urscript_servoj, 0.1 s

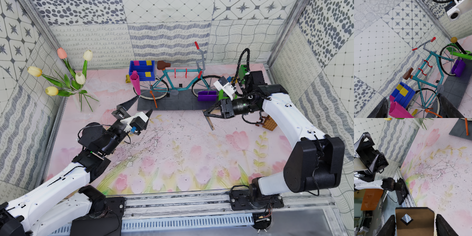R joints 3 82 65 -56 -67 -11, 268 -129 238, 3 93 -37, 47 -34 -81, 45. L joints -35 51 22 36 6 46, 276 102 293, 76 -64 11, -40 -59 -70, 59. Camera -117 2 858, 51 -2 -86, -5 -100 -1
servoj([0.0484, 1.4281, 1.1302, -0.9746, -1.1705, -0.2002]) # right
rq_move(123) # right
servoj([-0.6046, 0.8886, 0.3812, 0.6361, 0.1121, 0.8037]) # left
rq_move(84) # left

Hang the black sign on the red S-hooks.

servoj([0.1276, 1.3921, 1.0333, -0.4342, -1.3070, 0.3249]) # right
rq_move(255) # right
servoj([-0.6336, 0.9695, 0.3298, 0.8235, 0.1739, 0.9448]) # left
rq_move(81) # left
